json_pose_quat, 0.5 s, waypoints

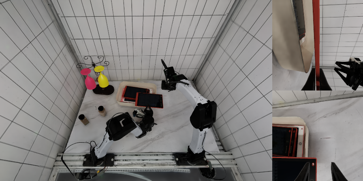R 479 -187 199, 51 -1 -86, -10 -99 -4, 37. L 351 -43 114, 99 -11 -6, 5 -2 100, 5. Camera -119 51 892, 63 0 -77, -1 -100 -1
{"right": {"position": [0.479, -0.187, 0.199], "rotation": [0.008, -0.962, 0.056, -0.266], "gripper": 0.037}, "left": {"position": [0.351, -0.043, 0.114], "rotation": [0.509, 0.546, 0.479, 0.462], "gripper": 0.005}}

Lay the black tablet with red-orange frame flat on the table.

{"right": {"position": [0.479, -0.187, 0.200], "rotation": [0.009, -0.962, 0.057, -0.268]}, "left": {"position": [0.316, -0.104, 0.118], "rotation": [0.561, 0.694, 0.324, 0.313], "gripper": 0.000}}
